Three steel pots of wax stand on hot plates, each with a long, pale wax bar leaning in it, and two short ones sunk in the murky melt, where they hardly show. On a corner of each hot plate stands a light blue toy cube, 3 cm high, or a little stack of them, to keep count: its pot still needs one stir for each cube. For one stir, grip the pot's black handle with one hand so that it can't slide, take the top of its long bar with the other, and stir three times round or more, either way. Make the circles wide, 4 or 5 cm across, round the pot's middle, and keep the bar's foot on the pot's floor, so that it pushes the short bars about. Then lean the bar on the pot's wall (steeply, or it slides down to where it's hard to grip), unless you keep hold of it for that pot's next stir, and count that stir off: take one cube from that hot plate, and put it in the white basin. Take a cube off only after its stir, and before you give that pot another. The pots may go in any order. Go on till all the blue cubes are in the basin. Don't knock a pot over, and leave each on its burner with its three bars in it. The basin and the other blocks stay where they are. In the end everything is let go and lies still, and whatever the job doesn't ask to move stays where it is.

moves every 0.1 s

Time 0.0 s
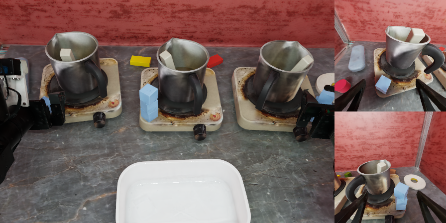C548 R588615367507505600600502493091 L434627374510532594599489494091

R494499501500499500460 L501499500500500500460
R488498501499499500460 L501498500500500500460
R474496502498497499476 L502495501499500500476
R464492504497496499500 L503492502
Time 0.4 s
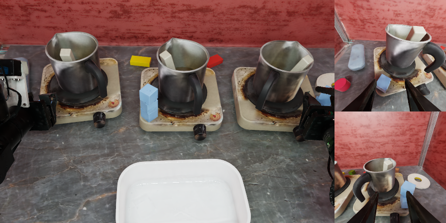C548 R582616366502508600600502498049 L434628374510534594599489494050

R474490504 L504490503
R475489506498499499500 L504485505
R473492506495498498500 L504484506502499501500
R463491506494496498500 L505481506
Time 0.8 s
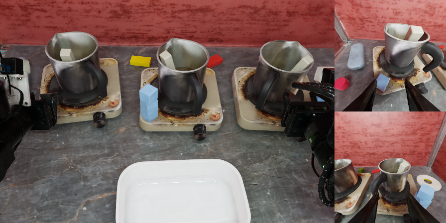C548 R571613367496510599600501504049 L436627374510535593599489494049

R473491505496497498500 L504483506
R474494505495498498500 L503483506501499501500
R471497505493497497500 L503483506
R461491506493494497500 L505480506500498501500
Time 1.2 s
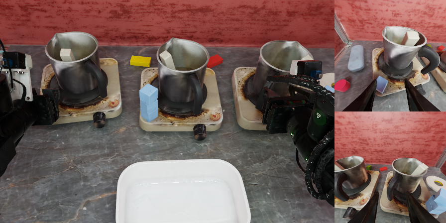C548 R559612368489516598599498512049 L437624375509536593599490494049

R470488505496495498500 L505481505
R472490504495496498500 L505482505500498501500
R469493504494495497500 L504482505499497501500
R459490505493492497500 L505479506498497501500
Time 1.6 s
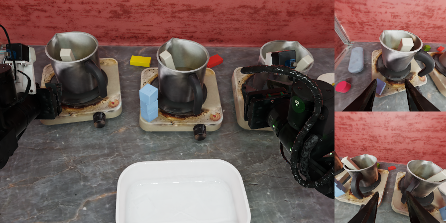C548 R550611368482522596598496519049 L438621375508537593600492495049

R469490505495494498500 L504480506
R469495505493494498500 L504480505499497501500
R466502504491493497500 L505482505497497502500
R457500505490490497500 L507479505497497502500
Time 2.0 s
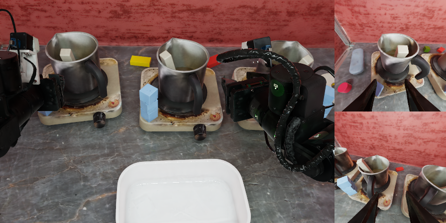C548 R537607370474527593596495529049 L441616377505540591600493497049

R465498504492492498500 L505479505499498501500
R465498503492492498500 L503481504499497501500
R462499503491490498500 L503483504498497501500
R454499504490488498500 L506480505498497502500
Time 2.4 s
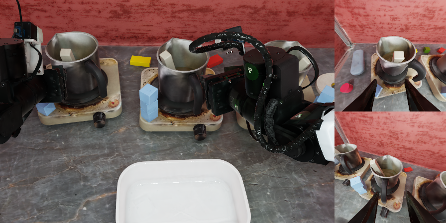C548 R525606371466535588592494538049 L443613378503543590600495499049

R463498503492491499500 L505480505
R463499501492491499500 L504482505499497501500
R461501501491490498500 L502483505499497501500
R454499503491489498500 L504481506499497501500
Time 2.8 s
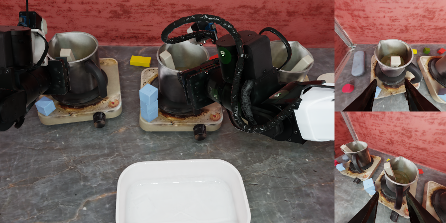C548 R513605372459541581588494547049 L444609379501545589600497500049

R462498502492491499500 L503483506
R462500501492491498500 L503487505
R461501501492491498500 L502490505499498500500
R454501503491489498500 L504489507
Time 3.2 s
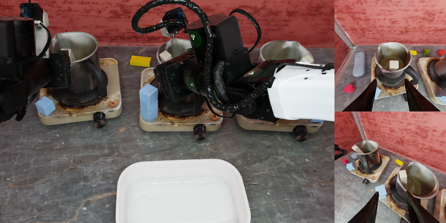C548 R501604374453547575583496555049 L445607380500546589600497501049

R463501501493491498500 L504489508
R464503501493491498500 L504492508499499500500
R462504502493492498500 L503495508
R456504504493491498500 L503494508
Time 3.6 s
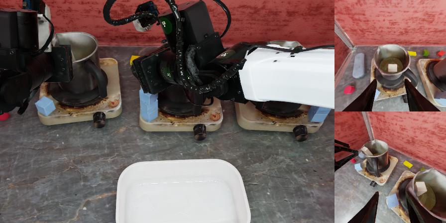C548 R489604375448552568578498562049 L446605382500547588600498502049

R464504501494492498500 L503494507500499500500
R470506500494493498500 L503494507
R475506501495495498500 L502495508500498501500
R475505504496495498500 L502495509
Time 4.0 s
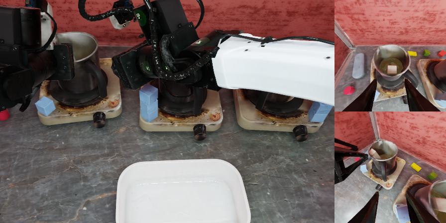C548 R480605377445555562575499567049 L446605383499548588600498502049

R478506502496496498500 L502495509
R481506500497496499500 L502494508
R486505499497497499500 L501494506
R488504500498497499500 L502494507
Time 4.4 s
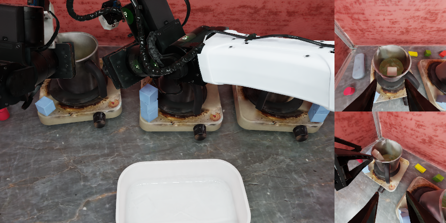C548 R476607378444557560573500568049 L446606384498548587600499503049

R488504502498497500500 L502495507
R488504503 L502495508
R487505503 L502495508
R488505503 L502493509
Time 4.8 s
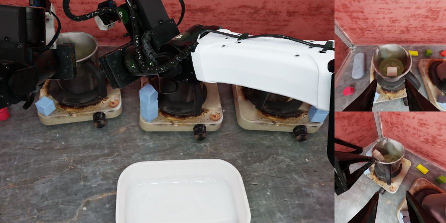C548 R474608379443558559572501569049 L446607385498549587600499503049

R490503502 L501492508
R492501500 L501491508
R493499499 L501491507
R494499499 L501490507
R494499499 L501490507
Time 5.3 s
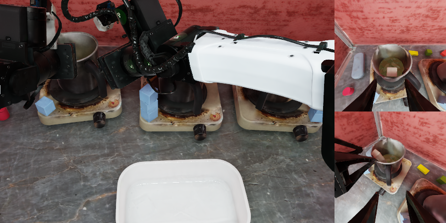C548 R473609379444558558572501569049 L446607385498549587600499503049

R494499499 L501490507
R494500499 L501492505
R496501499 L500495503
R498502499 L500498502
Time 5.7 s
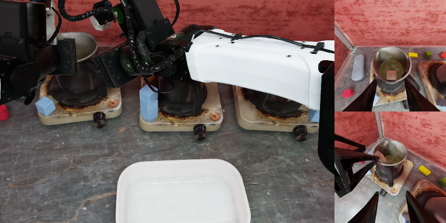C548 R471608379442558558571501570049 L447605386498548588600499503049

L500498502
L501498501
L500498501
hold
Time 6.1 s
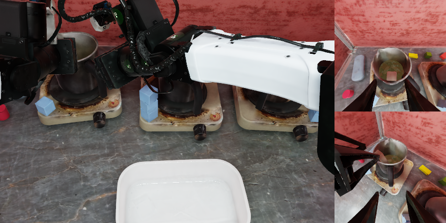C548 R471609379443558557571501570049 L447605387497548588600499504049

hold
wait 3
L501504506499502499500
L502508512499503498500
L503508512499503498500
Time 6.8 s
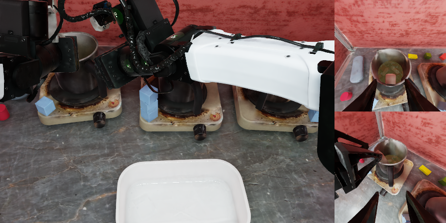C548 R471609379443558557571501570049 L447606389498548588600498503049

L502510510499503498500
L502508508500503498500
L502506509500503497500
L501505507500503498500
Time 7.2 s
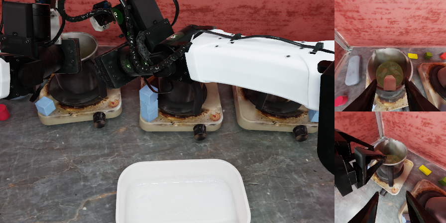C548 R471609379443558557571501570049 L447609392501549587600497501049

L501505504500503498500
L501506503500503498500
L501508502
L501512502
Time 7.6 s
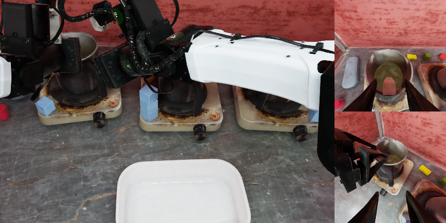C548 R471609379443558557571501570049 L448609393503548588600495500049

L500511500
L500510499
L499509498
L499509497
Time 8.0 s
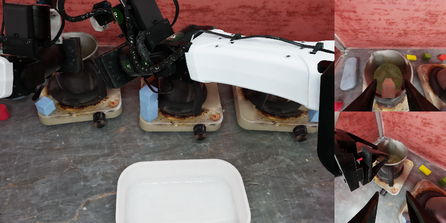C548 R471609379443558557571501570049 L448610394503547588600495499049

L499510497
L499510496
L499510496
L499510496
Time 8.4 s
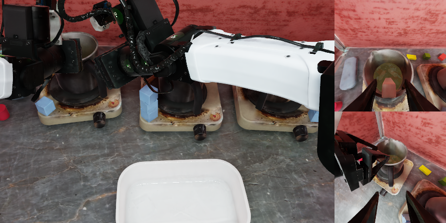C548 R471609379443558557571501570049 L448611394504548588600494499049

L500507497
L500504499
hold
hold
hold
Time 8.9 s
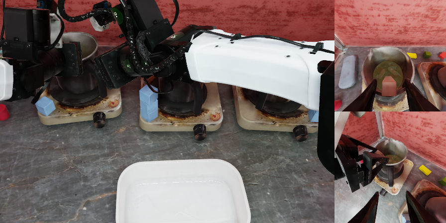C548 R471609379443558557571501570049 L448612393504549587600494498049

L500500500500500500460
L500500500500500500460
L500500500500500500470
L500500500500500500478
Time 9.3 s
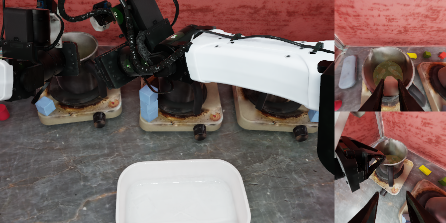C548 R471609379443558557571501570049 L448612393504549587600494498023

L500500500500500500478
L500500500500500500478
L501499502498504502490
L501498503497508503490
L503498507493513505490
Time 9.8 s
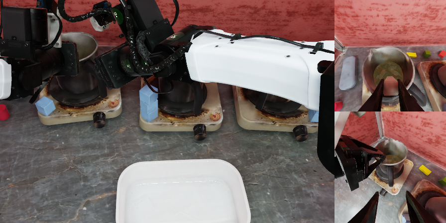C548 R471609379443558557571501570049 L447612394507550587600495495023

L505498511489516506490
L508499512486519507490
L509499511485521507490
L510500507485522507490
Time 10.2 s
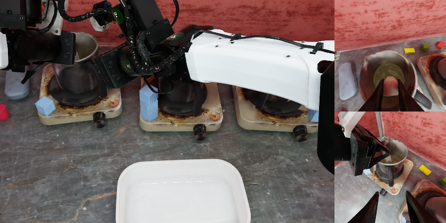C548 R471609379443558557571501570049 L448612400516560578598500480023

L510500504486523506490
R498503502 L509501499488524505490
R495506504 L508501496491525503490
R490513509 L507501493493526502490
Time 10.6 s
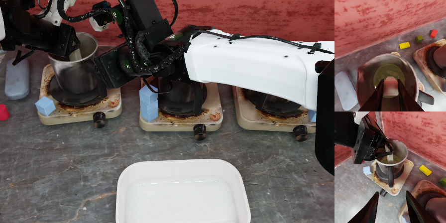C548 R471609379442558557571501570049 L449612402529568568592501460023

R486519512 L507500491495526501490
R484522513 L508500490496526501490
R485521512 L508500490497525501490
R489512509 L508500490497520500490
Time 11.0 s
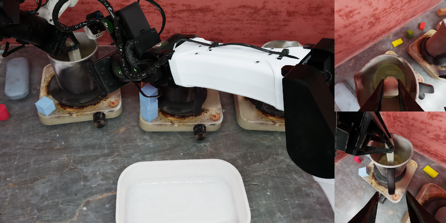C548 R466617383443560557571501570049 L449612402542569559580502441023

R490507507 L507500490497519500490
R490504506501500501500 L507500490497517500490
R491504507 L506500491497516499490
R492507505 L505500491497514499490
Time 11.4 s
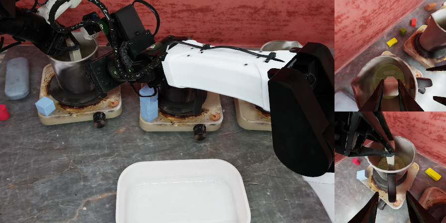C548 R464619386443559557571501570049 L450612402549570552571503429022

R494509504 L505500491497514499490
R494509503 L505500492497514499490
R494508504 L504500492497515499490
R495508503 L504500491496514499490
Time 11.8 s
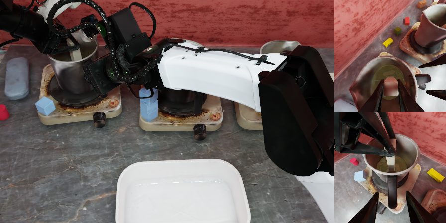C548 R462621387443559557571501570049 L450612402555570546562503421022

R496506502 L504500491497511499490
R497504501 L504500491497507499490
R498502500 L503500491497504499490
R499502499 L503500492496503498490
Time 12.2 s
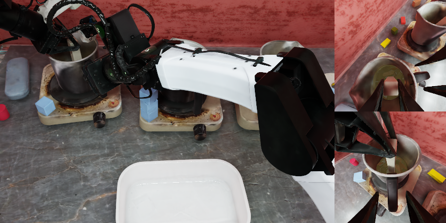C548 R461621388442559557571501570049 L451612402557570543557504418023

R499502499 L502500492496502498490
R499503499 L502500493496501498490
R499503499 L502500495496501498490
R499503499 L503500496497501499490
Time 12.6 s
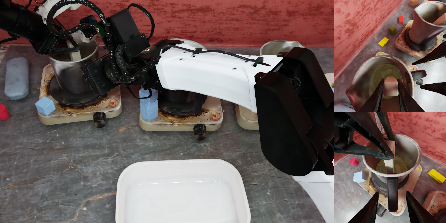C548 R461621387442559557571501570049 L451612400558571540556501417023

R499502499 L502500498
L502500499
hold
hold
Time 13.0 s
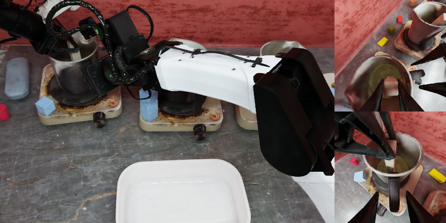C548 R461622387442559557571501571049 L451612400559571539555500417023

hold
hold
R501500501500501500460
R501500501500501500460
R501500501500501500471
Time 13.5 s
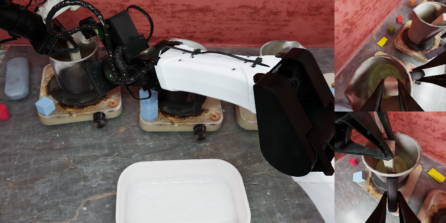C548 R461622387443559557572501570018 L451612400559571539555500417023

R500500500500500500483
R500500500500500500483
R500500500500500500483
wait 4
L502500502
L504501502
L507501506
L510500510
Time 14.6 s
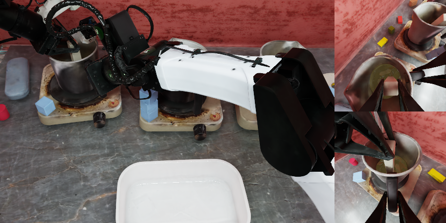C548 R461622387443559557572501570018 L451612400559571539555500417023

L510500518
L508500523
L497500523
L487501521
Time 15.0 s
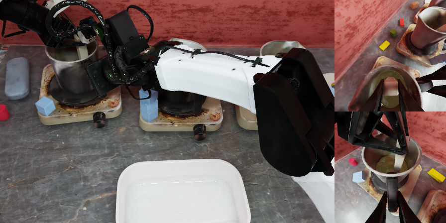C548 R461622388443559558572501570018 L454612407560571538555498416023

L479501513
L473502510503500502490
L471502500504500503490
L472503490503500503490
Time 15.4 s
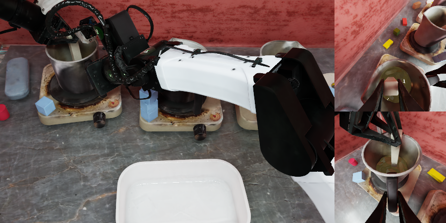C548 R461622388443559558572501570018 L448612409561569539555498417023

L482503480
L487503472500499504490
L495502470499498505490
L503502471498498505490
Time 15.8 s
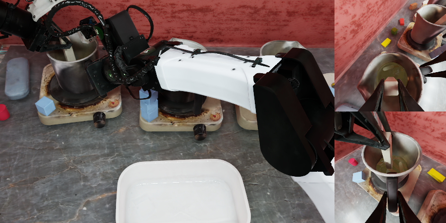C548 R461622388443559558572501570018 L446612402562568540554500416023

L513502480498498505490
L519501488498498504490
L523501499498498503490
L524500506498498502490
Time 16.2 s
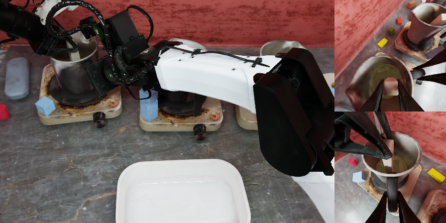C548 R461622388443559558572501570018 L452612400561569539554500416023

L515500515498497502490
L506500525499497502490
L492500528500497502490
L484501524500497502490
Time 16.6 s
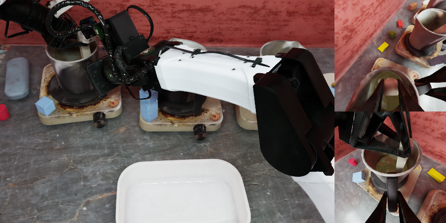C548 R462622388443559558572501569018 L455612407561570537554498416023

L475501515500498502490
L469502510502498503490
L468502500503499504490
L470503490502500504490
